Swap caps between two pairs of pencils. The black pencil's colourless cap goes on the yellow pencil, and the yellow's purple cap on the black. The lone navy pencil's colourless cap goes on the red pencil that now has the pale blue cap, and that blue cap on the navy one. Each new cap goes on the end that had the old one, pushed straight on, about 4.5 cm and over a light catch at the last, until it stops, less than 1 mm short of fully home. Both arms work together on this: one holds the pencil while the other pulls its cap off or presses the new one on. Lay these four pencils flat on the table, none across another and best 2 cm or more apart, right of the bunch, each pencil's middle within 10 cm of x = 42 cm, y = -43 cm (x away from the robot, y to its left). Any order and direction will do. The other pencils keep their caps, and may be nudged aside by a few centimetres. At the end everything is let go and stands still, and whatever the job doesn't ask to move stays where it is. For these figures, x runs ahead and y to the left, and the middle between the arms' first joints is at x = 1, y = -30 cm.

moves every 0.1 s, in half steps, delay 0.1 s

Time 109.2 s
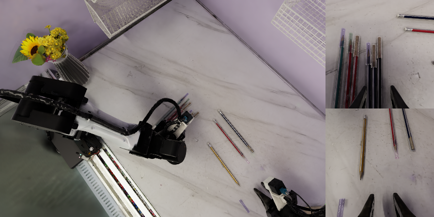C573 R581684241460571558583500556028 L517687292551572547565503424030

hold
hold
L500508500500500500479
L500514500500500500479
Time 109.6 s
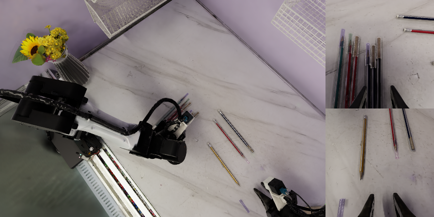C573 R581684241460571558583500556028 L518687292551572547565503424025

L500518500498500499489
L501518498
L501518498
L498522499
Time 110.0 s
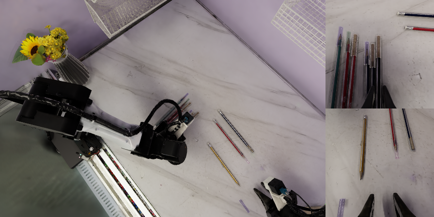C573 R581684241460571558583500556028 L518688292551572548565504424008

L493524499
L490522497
L488518493
L486516492
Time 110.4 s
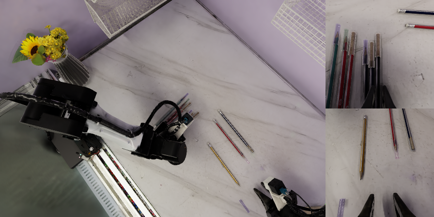C573 R581684241460571558583500556028 L518690291552571548566503425008

L482518491
L478518492
L475514493
L475512493
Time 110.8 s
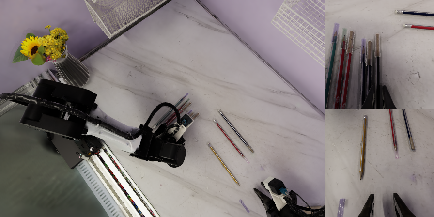C573 R581684241460571558583500556028 L518690290553570548566502425008

L475512496498502506500
L477512497498502506500
L477512500499502507500
L477512500499502507500
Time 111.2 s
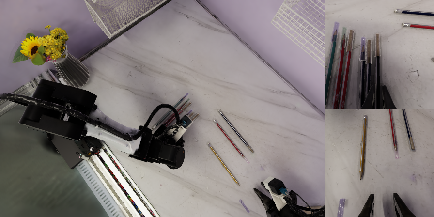C573 R581684241460571558583500556028 L518690289553570548566502425008

L477512500498502506500
L477512500498502506500
L483508499
L494500498
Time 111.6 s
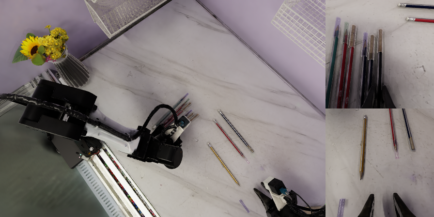C573 R581684241460571558583500556028 L515692290552571548565503424008

L498498499
hold
hold
hold
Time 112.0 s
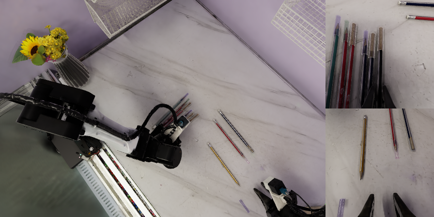C573 R581684241460571558583500556028 L515692289552572547565503424008

hold
L503498500500498500493
L503498500500498500493
L502498501
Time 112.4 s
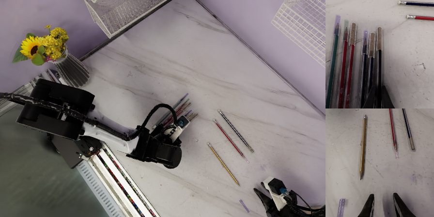C573 R581684241460571558583500556028 L515692289552572547565503424005

L503498500
hold
hold
hold
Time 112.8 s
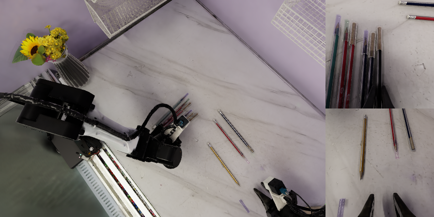C573 R581684241460571558583500556028 L515692289551572547565503424005

L503470500
L503442500
L503426500
L506422499
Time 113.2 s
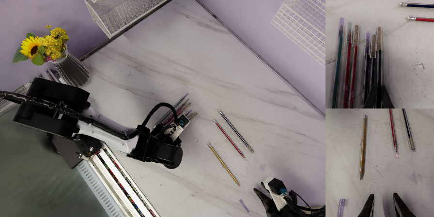C573 R581684241460571558583500556028 L514688289550573547565504424005

L507446498501506498496
L507466498502512501496
L516484493503522503496
L530488488503532500496
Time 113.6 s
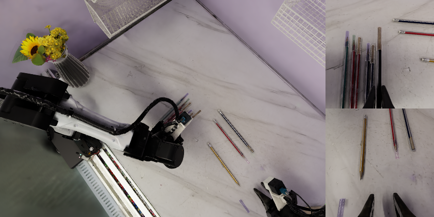C573 R581684241460571558583500556028 L515680289552572546564503423005

L544488484501542498496
L557488484499550494496
L562488480498554493496
L563490476499558492496
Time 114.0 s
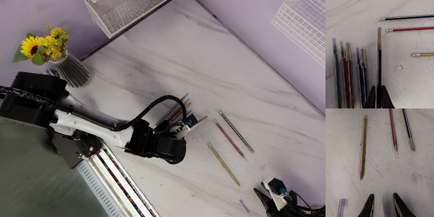C573 R581684241460571558583500556028 L519679287557574536549504413005

L564492472499562492496
L565494470501562493496
L565496470501564493496
L569492468500564490496
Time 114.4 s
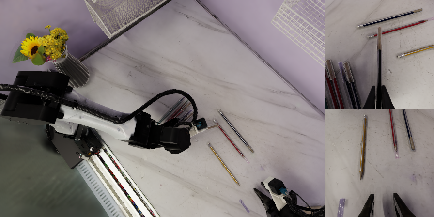C573 R581684241460571558583500556028 L526680285563575518525503403005

L575482468500564487496
L576480466498564486496
L575480468498564486496
L571482470498564486496
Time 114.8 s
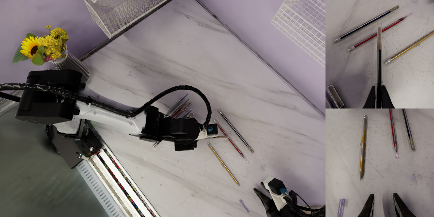C573 R581684241460571558583500556028 L533681282565576500498501400005

L566484469500564487496
L561488469499564489496
L556492468499564492496
L551496469498564493496
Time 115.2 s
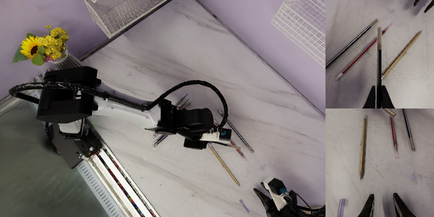C573 R581684241460571558583500556028 L543679278564574481472500404005

L547500471499566494496
L544502471499566494496
L541504471498564496496
L538504472497564495496
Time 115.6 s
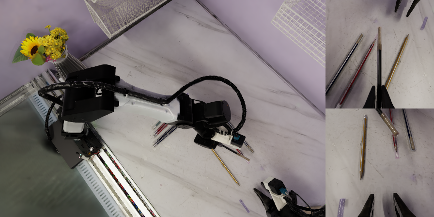C573 R581684241460571558583500556028 L552678275557574464447500415005

L533512472495562496496
L528520474495562496496
L516534480496550499496
L505544484496540499496
